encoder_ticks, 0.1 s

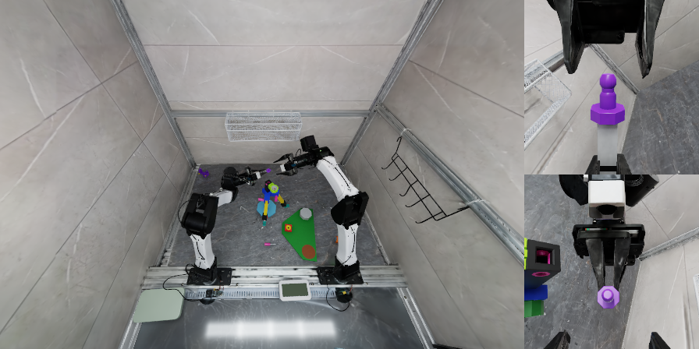R joints 18 122 128 -61 -57 -99, 427 -21 313, 4 90 -44, 67 30 68, 60. L joints -14 111 63 54 56 38, 444 52 264, 34 -94 8, -66 -30 -69, 12. Camera -122 65 910, 65 -1 -76, -1 -100 0
2252,3436,3509,1351,1394,917,60,1890,3306,2768,2667,2685,2482,12

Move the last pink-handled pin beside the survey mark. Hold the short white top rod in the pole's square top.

2265,3432,3488,1387,1404,939,61,1890,3306,2768,2667,2685,2482,0
